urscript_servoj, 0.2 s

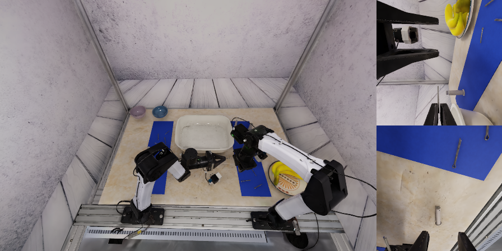R joints 32 85 70 -76 -7 105, 201 -157 139, -7 10 -99, -95 -30 4, 29. L joints -46 114 37 74 32 89, 253 -85 126, 21 -98 -5, -4 4 -100, 2. Camera -157 50 862, 65 6 -76, 4 -100 -4
servoj([0.5586, 1.4918, 1.2297, -1.3231, -0.1235, 1.8305]) # right
rq_move(170) # right
servoj([-0.7965, 1.9910, 0.6437, 1.2943, 0.5520, 1.5587]) # left
rq_move(250) # left

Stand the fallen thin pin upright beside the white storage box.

servoj([0.6494, 1.5207, 1.1462, -1.1697, -0.1943, 1.8681]) # right
rq_move(168) # right
servoj([-0.6901, 1.8948, 0.5816, 1.2583, 0.6942, 1.5852]) # left
rq_move(255) # left
